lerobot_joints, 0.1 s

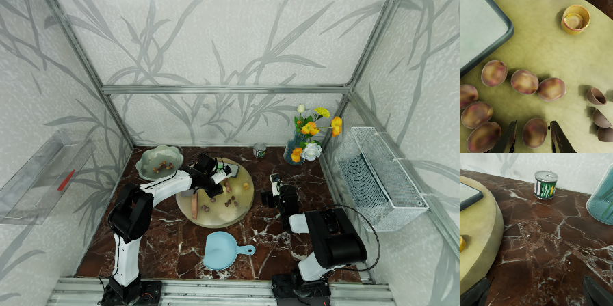R joints 5 90 22 40 -2 -6, 375 -261 77, 87 12 -47, 18 -98 8, 97. L joints -34 119 89 -31 11 21, 388 -11 74, 25 -42 -87, -86 -51 0, 35. Camera -112 -62 888, 67 -1 -75, -3 -100 -2
{"right_j1.pos": 5.3, "right_j2.pos": 89.7, "right_j3.pos": 22.0, "right_j4.pos": 39.8, "right_j5.pos": -1.8, "right_j6.pos": -6.3, "right_grip.pos": 100, "left_j1.pos": -34.2, "left_j2.pos": 119.3, "left_j3.pos": 88.7, "left_j4.pos": -31.4, "left_j5.pos": 10.7, "left_j6.pos": 21.1, "left_grip.pos": 36}

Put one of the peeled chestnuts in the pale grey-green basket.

{"right_j1.pos": 5.3, "right_j2.pos": 89.7, "right_j3.pos": 22.0, "right_j4.pos": 39.8, "right_j5.pos": -1.8, "right_j6.pos": -6.3, "right_grip.pos": 100, "left_j1.pos": -34.1, "left_j2.pos": 119.4, "left_j3.pos": 87.8, "left_j4.pos": -31.3, "left_j5.pos": 10.6, "left_j6.pos": 21.2, "left_grip.pos": 31}
